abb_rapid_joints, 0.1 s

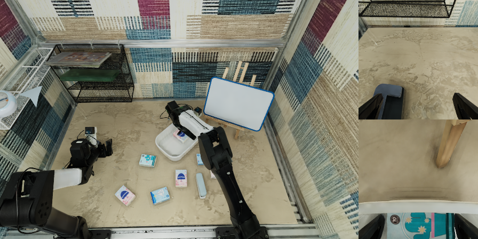R joints 28 144 125 -59 29 69, 504 -132 25, 35 -35 -87, -70 -71 1, 93. L joints 1 87 26 36 1 1, 399 310 91, 89 0 -45, -1 -100 -1, 93. Camera -107 -63 886, 62 -1 -78, -2 -100 -1
T_ROB_R: MoveAbsJ [27.7,144.2,124.5,-59.4,28.5,69.4], vmax, fine, tool0;
T_ROB_R: g_MoveTo 92.5;
T_ROB_L: MoveAbsJ [1.2,87.5,26.2,36.1,1.5,1.4], vmax, fine, tool0;
T_ROB_L: g_MoveTo 92.7;

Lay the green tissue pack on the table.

T_ROB_R: g_MoveTo 92.8;
